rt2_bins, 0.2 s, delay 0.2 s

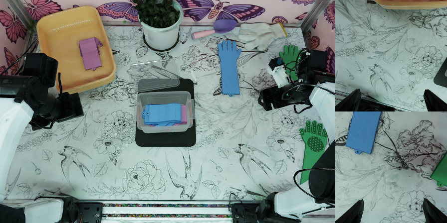R 368 -351 99, 31 12 -94, 31 -95 -2, 85. L 269 305 174, 15 5 -99, 34 -94 0, 91. Camera 5 5 864, 38 0 -93, 0 -100 1

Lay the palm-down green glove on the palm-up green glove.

0 134 111 124 128 125 109 16 128 128 128 128 128 128 0
